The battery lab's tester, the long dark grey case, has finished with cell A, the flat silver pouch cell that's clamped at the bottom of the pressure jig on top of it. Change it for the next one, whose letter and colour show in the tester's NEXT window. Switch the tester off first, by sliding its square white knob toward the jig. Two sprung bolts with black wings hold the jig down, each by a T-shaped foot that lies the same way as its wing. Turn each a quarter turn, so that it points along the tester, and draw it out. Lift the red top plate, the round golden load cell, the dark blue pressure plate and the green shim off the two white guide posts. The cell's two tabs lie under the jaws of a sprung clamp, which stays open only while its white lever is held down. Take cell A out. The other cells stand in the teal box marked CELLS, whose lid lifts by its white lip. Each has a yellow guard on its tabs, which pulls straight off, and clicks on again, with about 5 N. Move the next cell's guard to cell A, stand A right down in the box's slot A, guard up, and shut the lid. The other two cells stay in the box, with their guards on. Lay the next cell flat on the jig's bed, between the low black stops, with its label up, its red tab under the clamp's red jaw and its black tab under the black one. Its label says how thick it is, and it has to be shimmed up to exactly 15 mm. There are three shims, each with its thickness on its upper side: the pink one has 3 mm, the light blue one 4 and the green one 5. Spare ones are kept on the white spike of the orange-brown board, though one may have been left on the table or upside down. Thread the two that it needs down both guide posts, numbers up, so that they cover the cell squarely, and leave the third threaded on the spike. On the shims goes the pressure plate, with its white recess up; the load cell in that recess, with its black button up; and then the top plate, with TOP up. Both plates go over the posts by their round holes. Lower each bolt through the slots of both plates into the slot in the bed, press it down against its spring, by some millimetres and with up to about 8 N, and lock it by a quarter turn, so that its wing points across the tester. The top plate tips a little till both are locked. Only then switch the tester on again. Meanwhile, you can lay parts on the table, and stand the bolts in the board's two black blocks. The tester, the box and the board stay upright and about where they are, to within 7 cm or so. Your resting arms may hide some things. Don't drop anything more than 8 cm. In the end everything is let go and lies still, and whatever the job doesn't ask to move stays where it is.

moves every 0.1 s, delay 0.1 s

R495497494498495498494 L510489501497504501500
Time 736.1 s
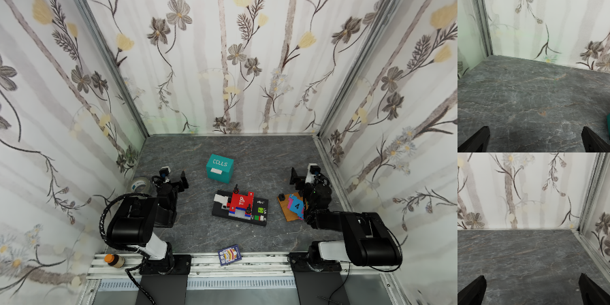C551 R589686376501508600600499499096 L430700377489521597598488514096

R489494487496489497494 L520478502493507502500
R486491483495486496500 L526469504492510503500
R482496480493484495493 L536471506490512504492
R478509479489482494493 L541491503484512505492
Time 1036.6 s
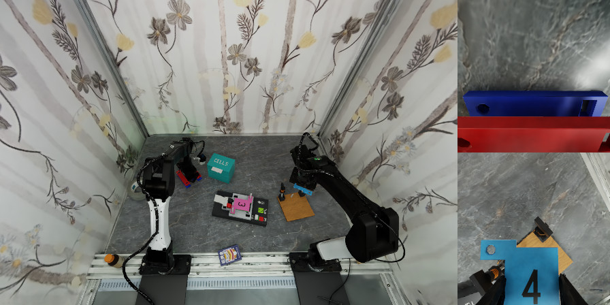C551 R585691356526593528587491452054 L444727391500600499563499423087

R503484502522506501500
R502488510524506501500 L500499500500500499495
R501495513524506501500 L500499500500500499495
R501506507522506501500 L500499500500500499494
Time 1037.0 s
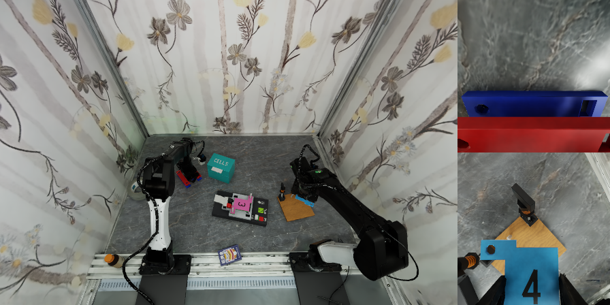C551 R586699345528592526586489449054 L444727391501600499563499423083

R500496515523506501500 L500499500500500500494
R498495525525506502500 L500499500500500500494
R497495531526505502500 L500499500500500500494
R497499530525505502500 L500499500500500500494
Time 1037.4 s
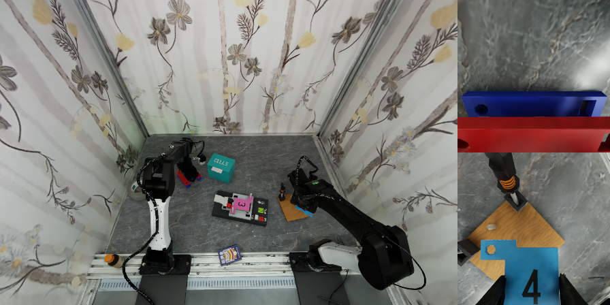C551 R586706339530592524584487447054 L444727391501600499564498423076

R497497530524505502500 L500499500500500500494
R496492533525505503500 L500499500501500500494
R496488535524504503500 L500499500500500500494
R496486536524503502500 L500499500500500500494
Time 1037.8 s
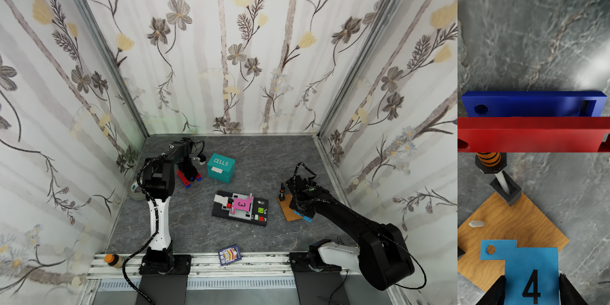C551 R587714336530592525583487445054 L444728391501600498564498423066

R495485536523503502500 L500498501501500500494
R496486535522503502500 L500498501501500500494
R496487535521503502500 L500498500500501500494
R496487534521502502500 L500498499500500500494
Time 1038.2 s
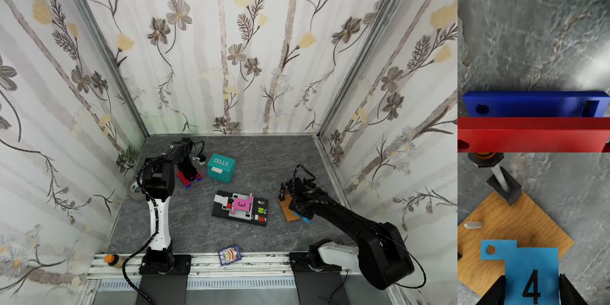C551 R587716337530592526582489444054 L444728391501600499564499423060

R496486534521502501500 L500498499500500500495
R496483534521502501500 L501499499500501500495
R496480535521502501500 L501498499500500500507
R496479535521502502500 L500499499
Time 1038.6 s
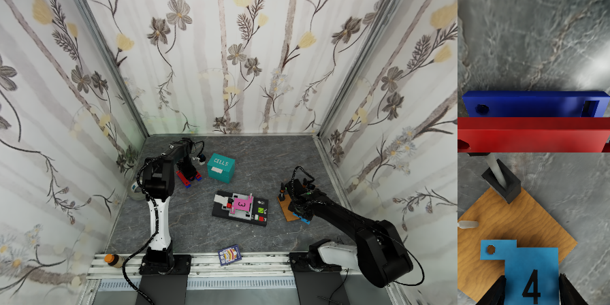C551 R587718337530592526582489444054 L444728391501600499564499423060

R497479534521502502500
R497479533520502501500
R497479533520502501500
R496479532519502502500
